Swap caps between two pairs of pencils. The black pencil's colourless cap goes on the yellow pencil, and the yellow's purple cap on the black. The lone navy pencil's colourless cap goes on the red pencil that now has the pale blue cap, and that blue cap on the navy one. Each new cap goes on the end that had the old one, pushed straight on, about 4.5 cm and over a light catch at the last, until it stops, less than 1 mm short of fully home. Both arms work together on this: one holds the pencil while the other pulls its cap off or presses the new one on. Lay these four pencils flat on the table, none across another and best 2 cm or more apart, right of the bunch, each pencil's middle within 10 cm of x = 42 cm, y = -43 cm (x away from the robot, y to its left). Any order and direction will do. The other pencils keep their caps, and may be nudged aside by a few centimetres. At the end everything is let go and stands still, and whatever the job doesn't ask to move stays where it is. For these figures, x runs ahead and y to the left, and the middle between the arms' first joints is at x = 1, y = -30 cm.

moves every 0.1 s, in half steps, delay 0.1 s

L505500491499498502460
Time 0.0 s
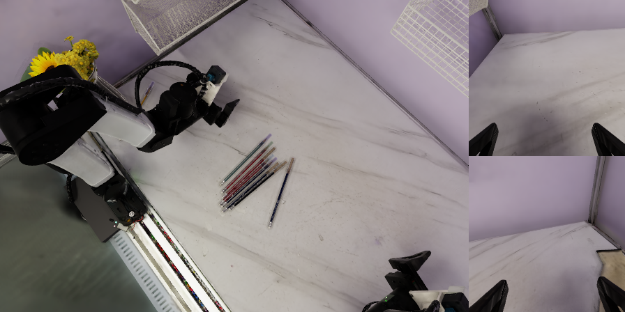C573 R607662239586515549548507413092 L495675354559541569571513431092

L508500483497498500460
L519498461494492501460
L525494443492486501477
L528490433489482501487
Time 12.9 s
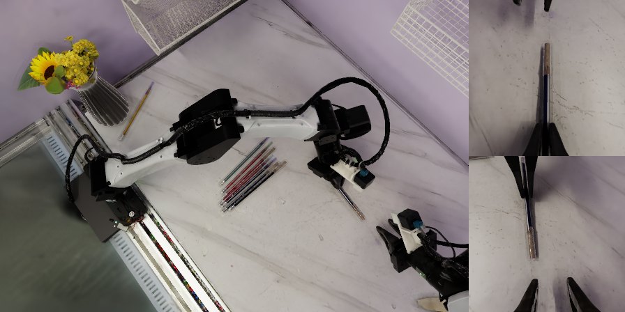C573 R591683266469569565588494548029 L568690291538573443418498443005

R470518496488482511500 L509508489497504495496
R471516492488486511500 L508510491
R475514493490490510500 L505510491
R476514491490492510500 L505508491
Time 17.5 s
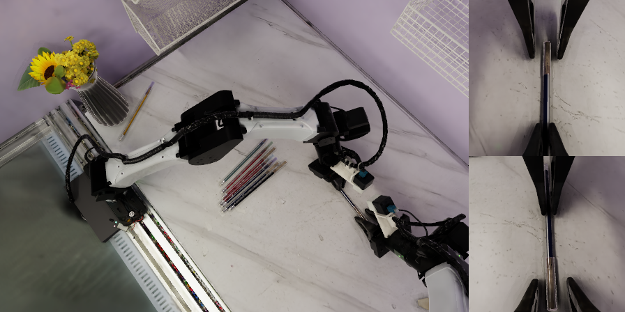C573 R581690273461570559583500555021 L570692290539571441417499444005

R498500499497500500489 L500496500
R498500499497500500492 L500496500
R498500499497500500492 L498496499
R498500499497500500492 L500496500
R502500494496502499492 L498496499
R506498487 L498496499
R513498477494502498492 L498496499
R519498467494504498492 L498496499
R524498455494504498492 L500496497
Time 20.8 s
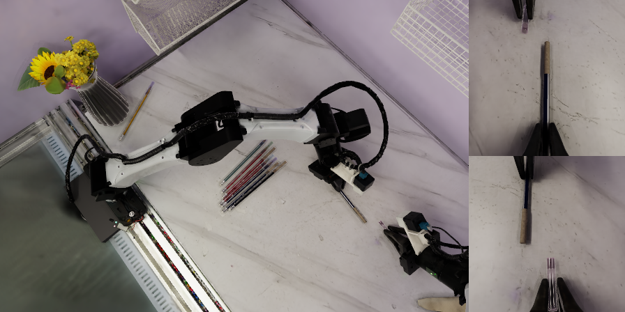C573 R597690263460571558583501556010 L569692289538571441417499444005

hold
R502498501501500498520 L500498500500500500526
R502498501501500498520 L500498500500500500526
R502498501501500498516 L500498500500500500519
hold
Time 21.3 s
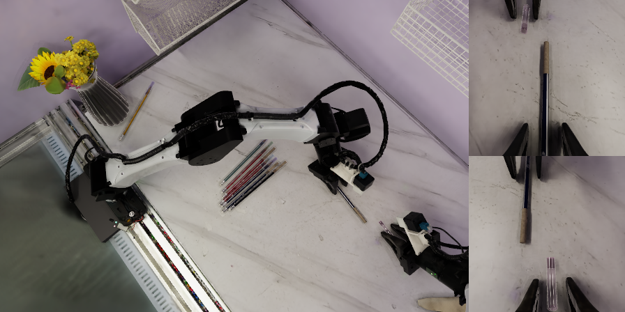C573 R597690263460571558583502556028 L569692289538571441417498444029

hold
hold
R500458500 L501452498
R498416499 L501404498
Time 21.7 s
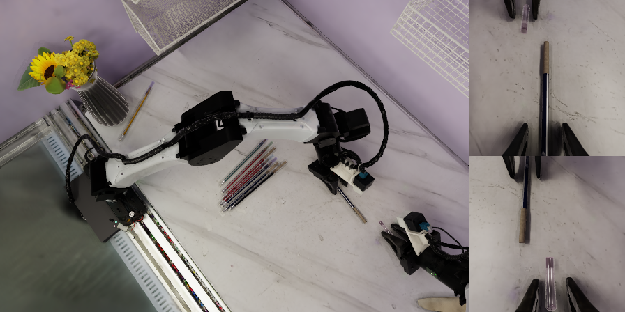C573 R597690263460571558583501556028 L569692289538572441417498444030

R498396499 L504378498
R498386499 L504366495
R489402491 L492390494497500497500
R479426481 L483414492496498499500
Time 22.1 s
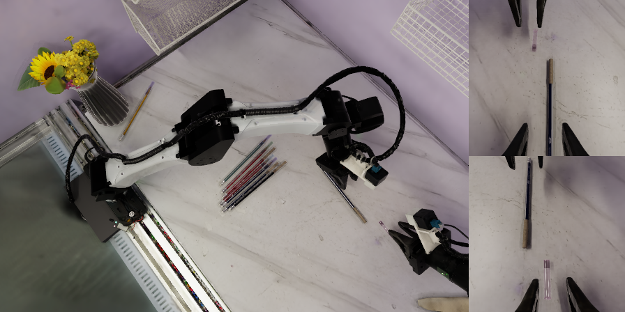C573 R598681264460571558583501556028 L571679290539572443418500443030

R465462467 L473442492496490502500
R454490455 L472450493497482497500
R449514449 L470454496498472493500
R455524454504498495500 L482448501500464484500
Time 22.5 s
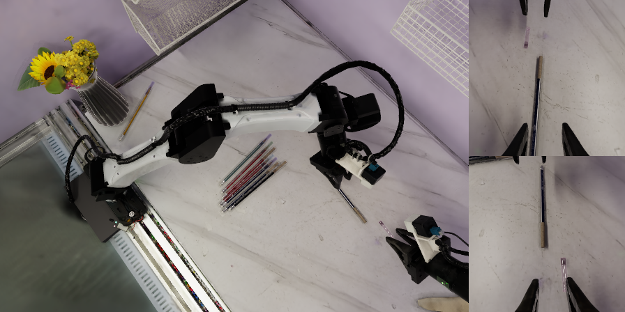C573 R592679259458571557583505555028 L564676290536575444421493440030

R471514469505496491500 L500444503501468480500
R485508480507496488500 L502444504502462478500
R490504487508498486500 L496448502502458478500
R495494491507498488500 L477456500501450483500
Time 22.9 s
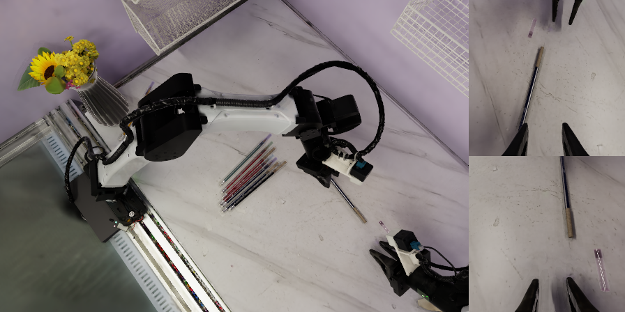C573 R585686252456571555582507556028 L557675291545576453432494426030

R501484496506500489500 L480450502501448480500
R507476503506500489500 L486446502503446477500
R504476501505500491500 L486446499503446477500
R501476498505500494500 L483450502502444478500
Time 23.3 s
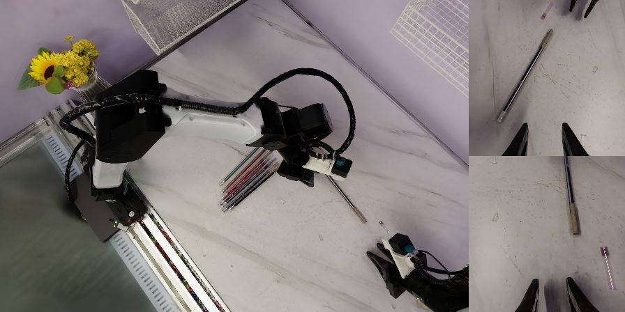C573 R585688252458571557582504556028 L548675292554578468453496412030

R500478497 L481454505502444478500
R500480500 L478460505501442480500
R500488500 L475468506501442480500
L474476507501442480500
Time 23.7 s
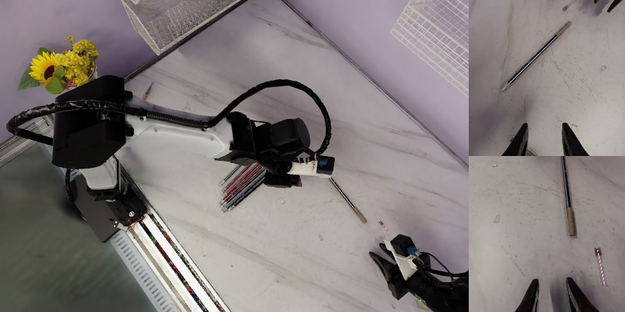C573 R585685252460571558583501556028 L539675292561578486478500403030

R496502499 L471482507501442480500
L471488510501442480500
L470490509499440479500
L468494511499440479500
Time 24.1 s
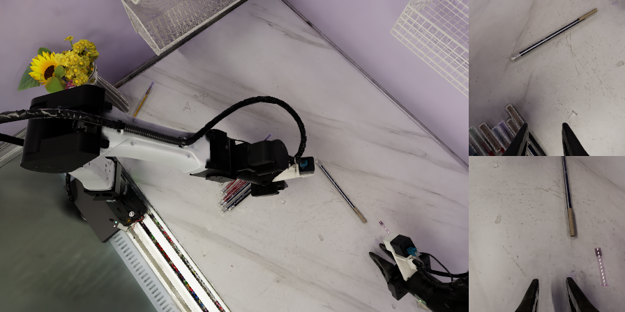C573 R585685251460571558583501556028 L530678293562578504503503400030

L467496512500440477500
L466498514500438477500
L464498512502438478500
L466496511502440478500
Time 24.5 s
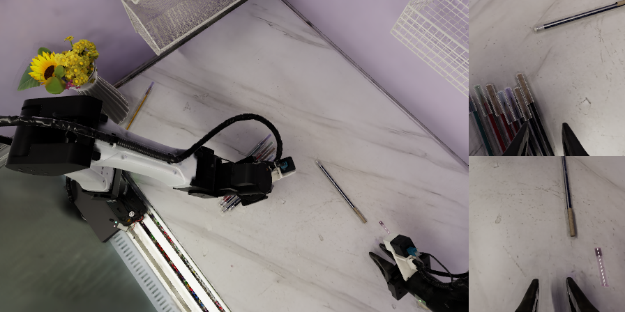C573 R585685251460571558583501556028 L522684294559578523529506405030

L470492512500444477500
L474492513501452480500
L474492513499460482500
L475494508500466487500
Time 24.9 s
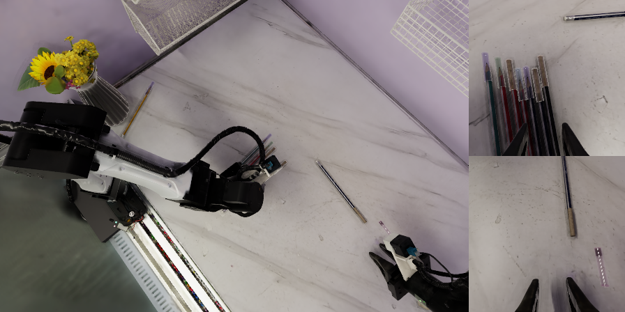C573 R585685251460571558583501556028 L517686294555575538551506414030

L474498507500470490500
L476496504500474490500
L478498502501478493500
L482498503501484493500
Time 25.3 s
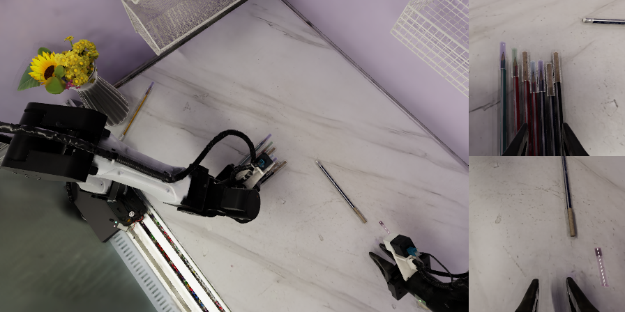C573 R585685251460571558583501556028 L514686295552573545562504422030

L480500502502484494500
L480502502502484494500
L483502499501486496500
L487502500503490497500
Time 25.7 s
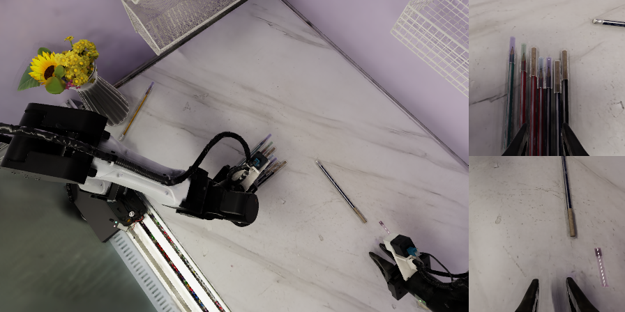C573 R585685251460571558583501556028 L512686296549573548567503426030

L490500500503494497500
L493500499
L494500498
L494500498
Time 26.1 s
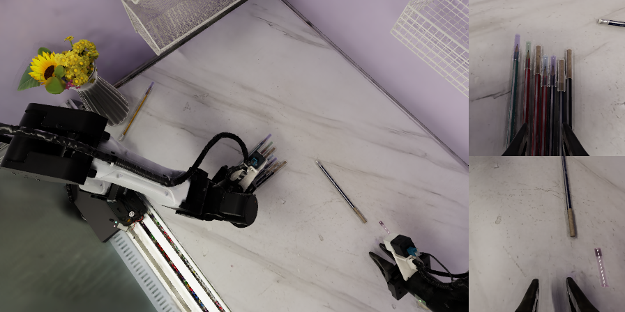C573 R585685251460571558583501556028 L511687296548573549569503428030

L497498497
hold
L503496500
hold
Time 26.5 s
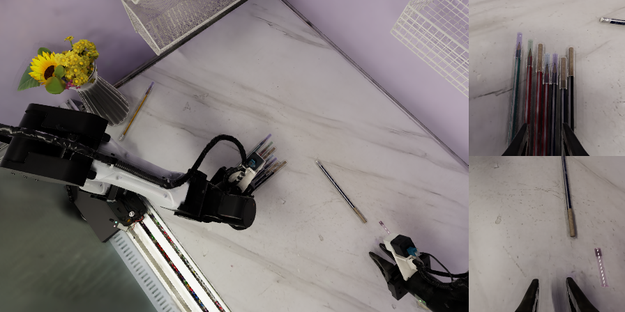C573 R585685251460571558583501556028 L510687296548572550570504428030

L503498500
L504498498
L503498500
L501498498
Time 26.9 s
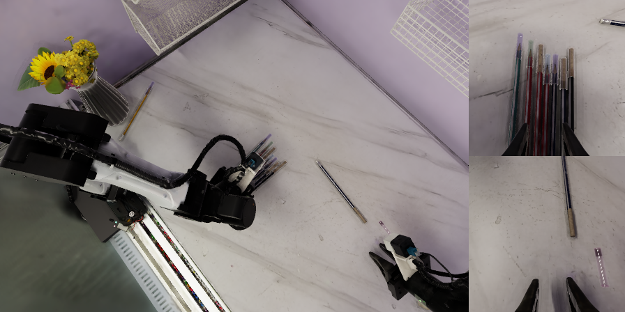C573 R585685251460571558583501556028 L510687296548571551570503429030

hold
hold
L500504500500504500478
L499510502500506500478
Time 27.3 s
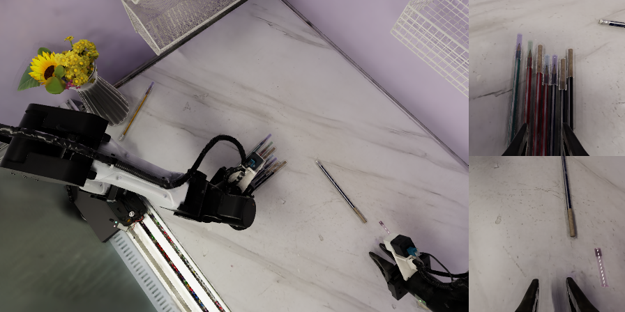C573 R585685251460571558583501556028 L510687296549571550570503429025

L499516502500506500490
L503516500
L507518498
L505522497
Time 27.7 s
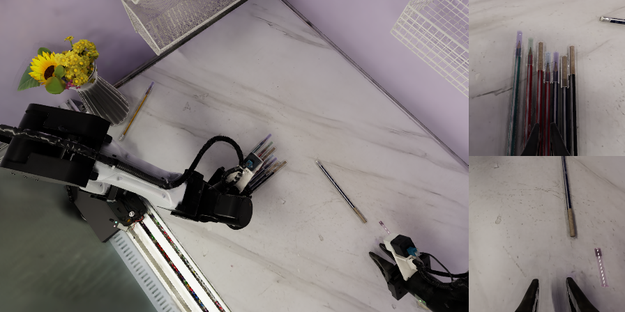C573 R585685251460571558583501556028 L509688296550570550569502428007

L500526497
L497524495
L495520493
L495516491
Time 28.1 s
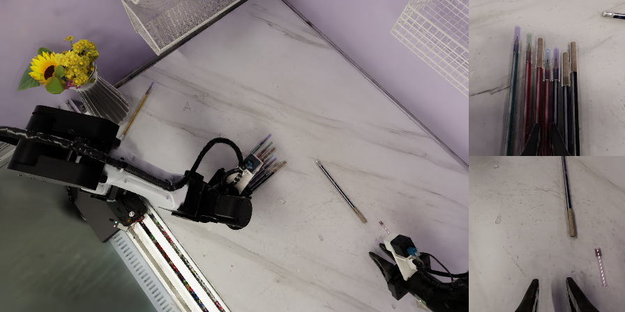C573 R585685251460571558583501556028 L509691296550570550569502428007

L492512488
L492510488
L489506491
L489500494
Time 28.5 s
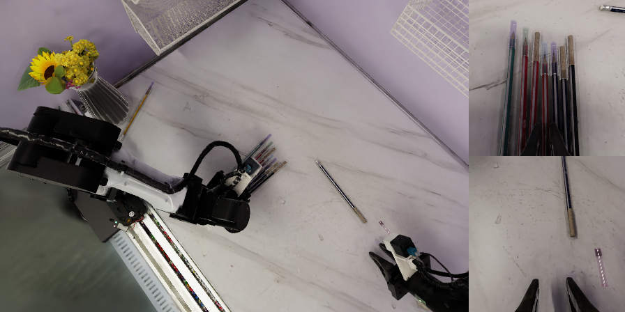C573 R585685251460571558583501556028 L509691294551571549568502426007

L490500497
L492500501
L493500502
L493500502
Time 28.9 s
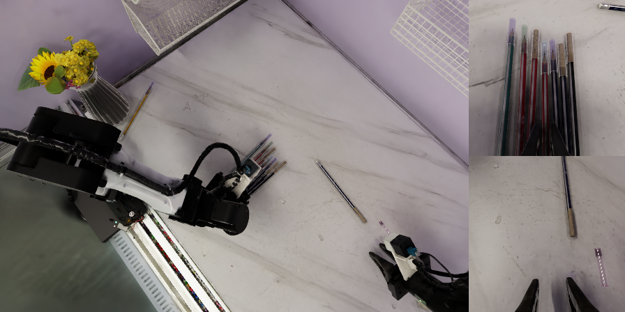C573 R585685251460571558583501556028 L508692293551571549568502426007

L493500502
L493500502
L494500501
hold
hold
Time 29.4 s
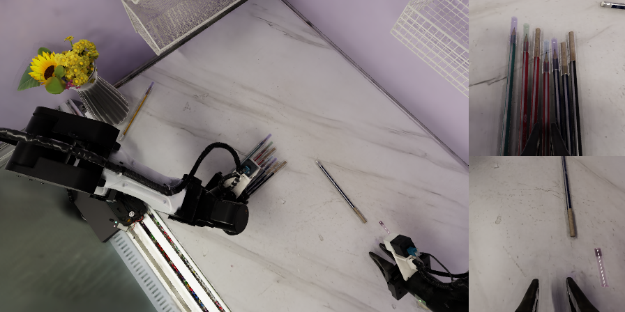C573 R585685251460571558583501556028 L507692294550571549568503427007

hold
hold
hold
L503498500500500500493
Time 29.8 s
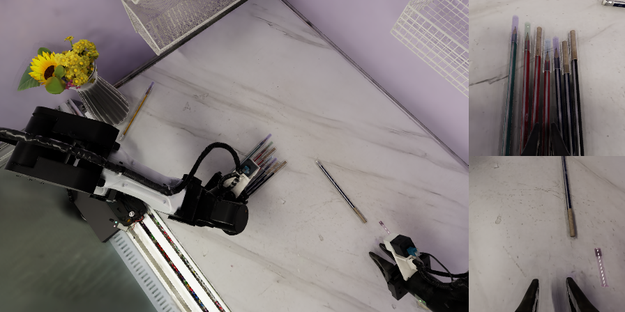C573 R585685251460571558583501556028 L507692294550571549568503427007

L502498501500500500493
hold
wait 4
L503470500
L503440500
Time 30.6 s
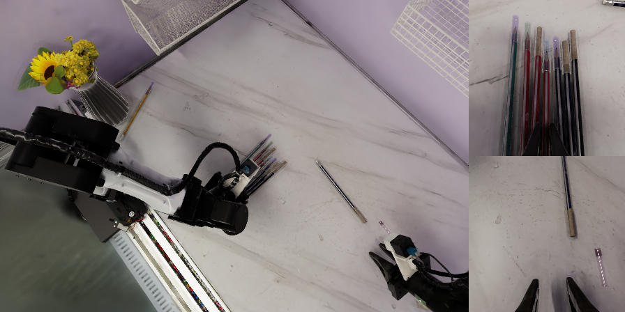C573 R585685251460571558583501556028 L507692294549572549568504427006

L504426498
L504430498
L500458500501506506496
L502480501502510510496
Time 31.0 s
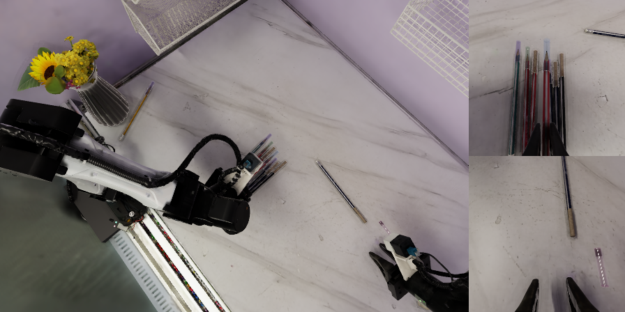C573 R585685251460571558583501556028 L509680293553570548568500426006

L515492497501522508496
L533496491501532506496
L551496487499544502496
L566496481498552499496
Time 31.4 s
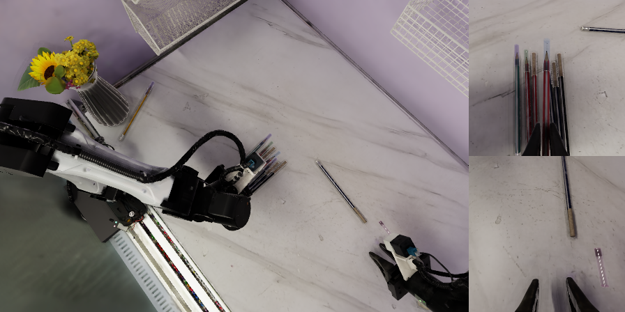C573 R585685251460571558583501556028 L510678294553572545561504421006

L573496476497558497496
L575500473497562497496
L578502470497566497496
L583498467498568496496
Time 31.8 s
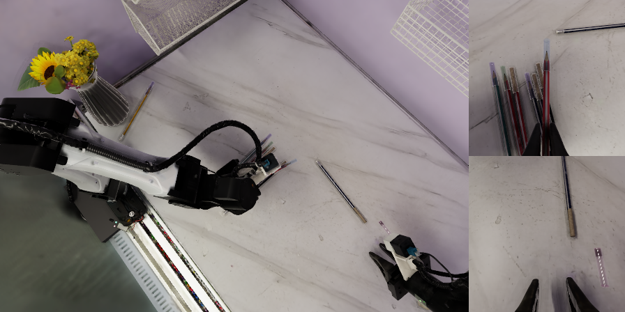C573 R585685251460571558583501556028 L517679293561573531542504409006

L587490465498568493496
L587488465496568492496
L584488465496568492496
L580490467496568492496
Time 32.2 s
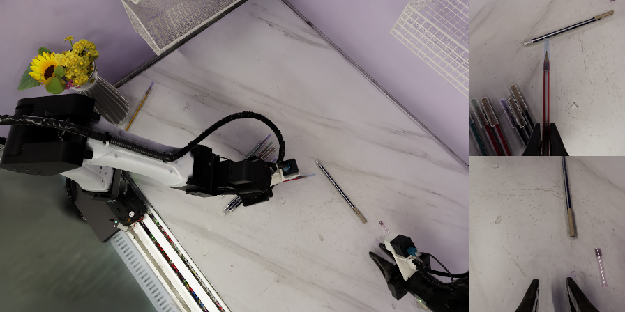C573 R585685251460571558583501556028 L527679291565575513515503401006

L577492465496568492496
L574494465496568492496
L570496467495568493496
L565500467495568496496
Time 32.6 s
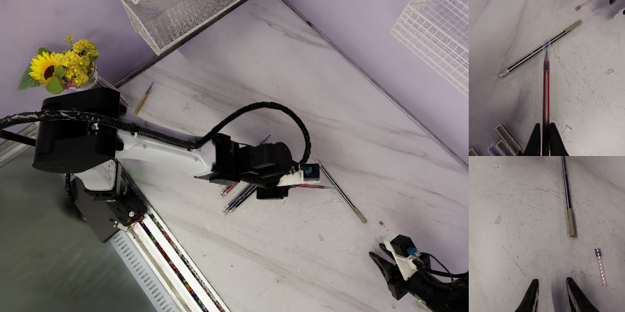C573 R585685251460571558583501556028 L538678289568573494488502401006

L559504468497570497496
L553506466496570499496
L549510465494570501496
L546512465494568501496
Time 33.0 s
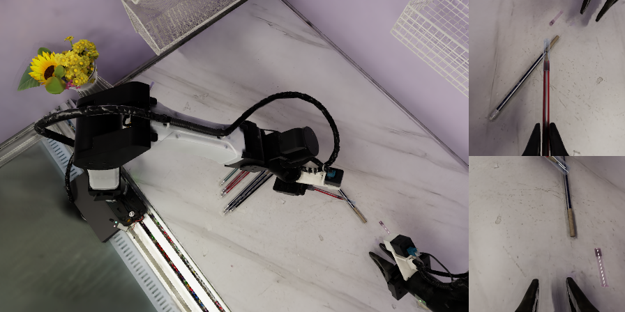C573 R585685251460571558583501556028 L549677287564573475461503408006

L542514467493568502496
L539516467493568502496
L535524469492566504496
L528532471491564505496
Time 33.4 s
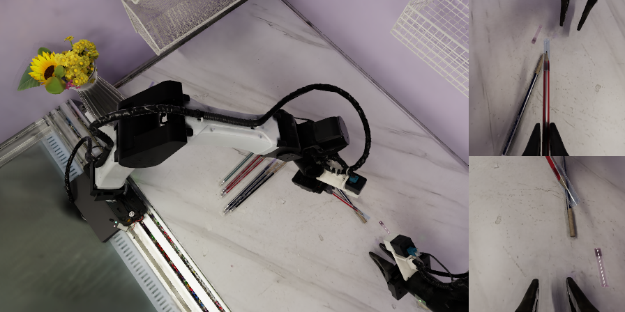C573 R585685251460571558583501556028 L560676285555573459436504423006

L511546473489552507496
L498556478488542508496
L482560481488528508496
L487556484488518506496
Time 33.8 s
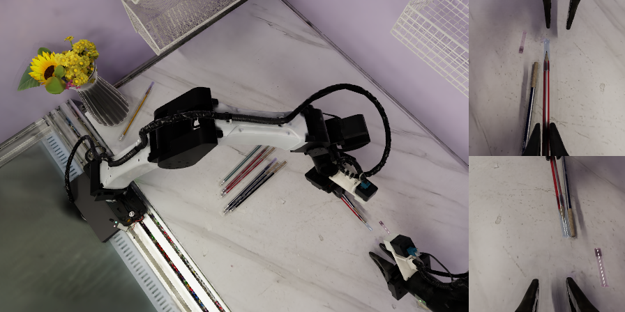C573 R585685251460571558583501556028 L565681283543574448421503439006

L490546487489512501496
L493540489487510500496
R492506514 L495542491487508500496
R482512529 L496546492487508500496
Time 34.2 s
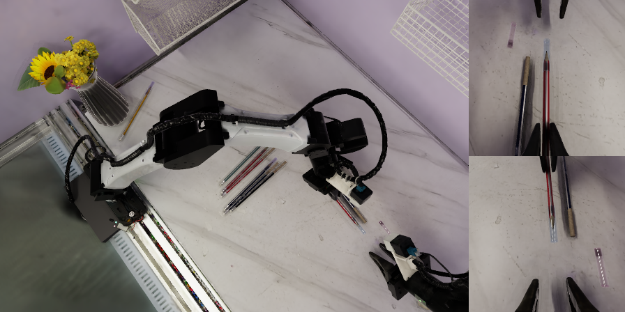C573 R585685251460571558583500556028 L564685283540574447419502441005

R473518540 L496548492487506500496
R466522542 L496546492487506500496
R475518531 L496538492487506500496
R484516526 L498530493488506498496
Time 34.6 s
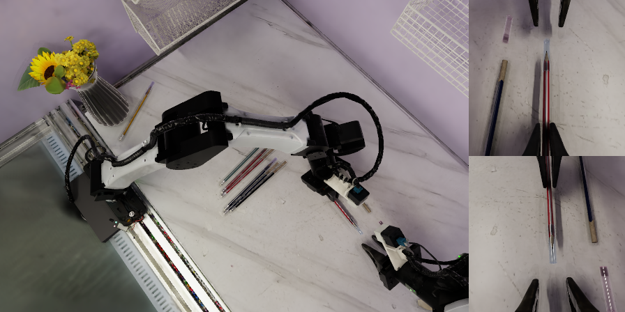C573 R581686257460571558582499558028 L564688283540574446419502442005

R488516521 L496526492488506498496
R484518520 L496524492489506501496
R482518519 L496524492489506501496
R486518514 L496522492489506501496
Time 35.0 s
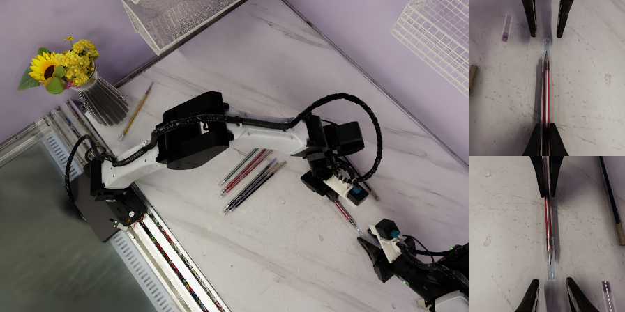C573 R580687260461571559582499557028 L564689282540574446419502442005

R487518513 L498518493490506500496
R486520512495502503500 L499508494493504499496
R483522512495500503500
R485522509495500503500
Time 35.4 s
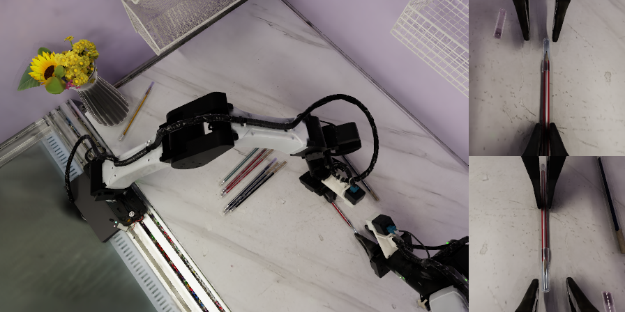C573 R579687263461571559582498557028 L563691282539572442418499443005

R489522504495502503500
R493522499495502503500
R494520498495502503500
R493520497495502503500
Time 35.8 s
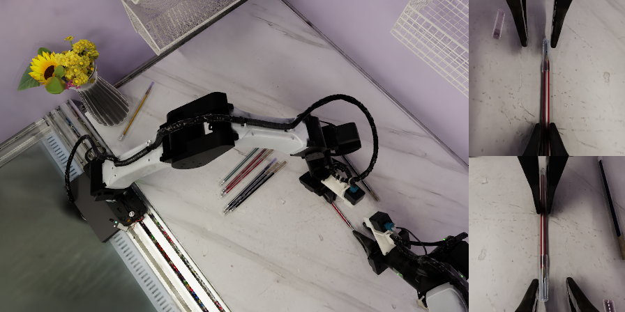C573 R578687264461570559582498557028 L563692282538572442417498444005

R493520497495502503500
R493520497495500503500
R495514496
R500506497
